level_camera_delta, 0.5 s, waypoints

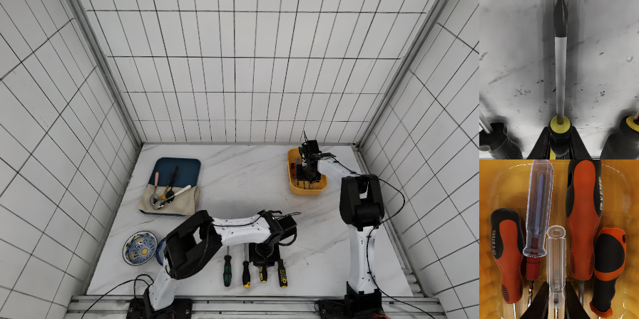R 297 873 641, 2 92 39, 100 0 -6, 16. L 85 875 255, 2 98 -19, 100 -2 0, 19. Camera 891, 0 76 65, 100 0 0

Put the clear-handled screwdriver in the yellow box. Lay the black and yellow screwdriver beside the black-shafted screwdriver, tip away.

R500497498500499500515 L498498499500500500515
